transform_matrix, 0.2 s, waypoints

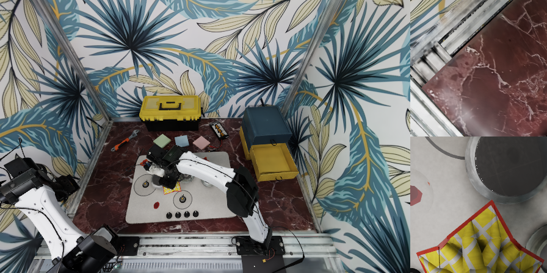R 225 82 137, 7 21 -97, 95 -32 0, 18. L 135 448 228, 25 27 -93, 73 -69 -1, 76. Camera -113 -64 888, 62 -1 -78, -1 -100 1
right matrix: 0.316 0.946 0.073 0.225 0.922 -0.324 0.212 0.082 0.224 0.001 -0.975 0.137; gripper: 0.018
left matrix: 0.640 0.726 0.251 0.135 0.673 -0.687 0.273 0.448 0.371 -0.006 -0.929 0.228; gripper: 0.076

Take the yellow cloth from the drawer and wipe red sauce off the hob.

right matrix: 0.302 0.951 0.072 0.223 0.926 -0.310 0.214 0.084 0.226 0.002 -0.974 0.136; gripper: 0.012
left matrix: 0.641 0.726 0.250 0.135 0.673 -0.688 0.272 0.448 0.369 -0.006 -0.929 0.228
